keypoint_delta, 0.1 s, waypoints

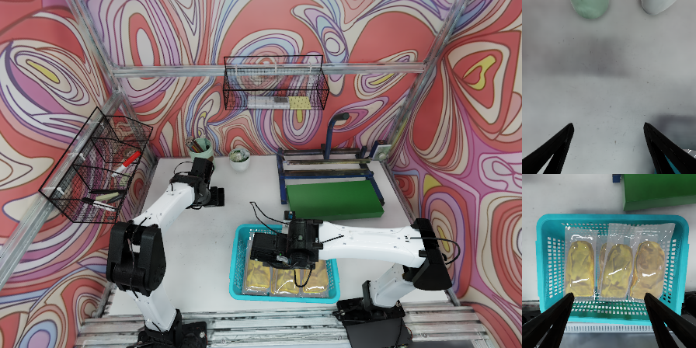R 67 697 293, -2 92 38, 100 4 -3, 92. L -207 753 525, -3 91 42, 100 0 8, 92. Camera 880, -1 75 66, 100 1 0

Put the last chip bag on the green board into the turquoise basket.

R508498500503505499512499494 L501500500503501501494499500
